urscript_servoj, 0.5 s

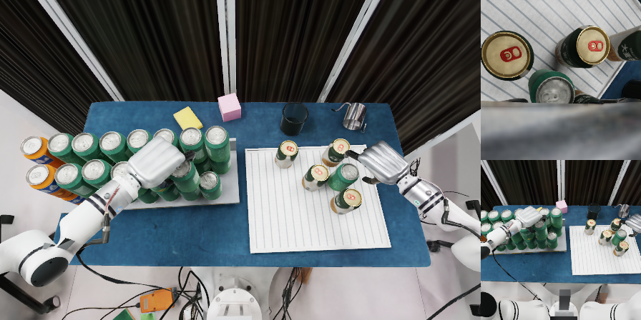R joints 39 -63 -7 -60 -104 67 24, 462 -351 164, 7 33 -94, 72 64 28, 76, tips -27 81 135, -35 143 143, -42 84 99, -60 84 95, -65 80 62. L joints -58 -41 -8 -124 60 46 27, 410 136 267, 4 -33 -94, 70 -67 26, 63, tips 18 84 133, 32 136 144, 34 83 89, 46 79 72, 62 74 65. Camera 198 -12 861, 38 0 -93, 1 -100 0
servoj([0.6784, -1.0992, -0.1138, -1.0425, -1.8200, 1.1730, 0.4178]) # right
rq_move(63) # right
set_thumb([-0.027, 0.081, 0.135]) # right
set_index([-0.035, 0.143, 0.143]) # right
set_middle([-0.042, 0.084, 0.099]) # right
set_ring([-0.060, 0.084, 0.095]) # right
set_little([-0.065, 0.080, 0.062]) # right
servoj([-1.0048, -0.7112, -0.1339, -2.1562, 1.0506, 0.7996, 0.4669]) # left
rq_move(96) # left
set_thumb([0.018, 0.084, 0.133]) # left
set_index([0.032, 0.136, 0.144]) # left
set_middle([0.034, 0.083, 0.089]) # left
set_ring([0.046, 0.079, 0.072]) # left
set_little([0.062, 0.074, 0.065]) # left

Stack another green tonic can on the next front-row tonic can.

rq_move(46) # right
set_thumb([-0.027, 0.081, 0.134]) # right
set_index([-0.036, 0.142, 0.143]) # right
servoj([-0.9593, -0.7502, -0.1225, -2.1160, 1.1164, 0.8275, 0.4520]) # left
rq_move(216) # left
